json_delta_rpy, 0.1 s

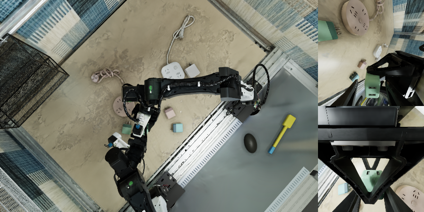R 244 121 145, -40 64 -66, 89 45 -11, 39. L 233 135 154, 30 -76 -58, 34 -48 81, 57. Camera 212 63 1011, 6 -6 -100, -73 -68 0

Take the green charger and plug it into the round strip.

{"right": {"grip": 0.00}, "left": {"position": {"x": -0.1, "y": -0.4, "z": -0.4}, "grip": 0.63}}
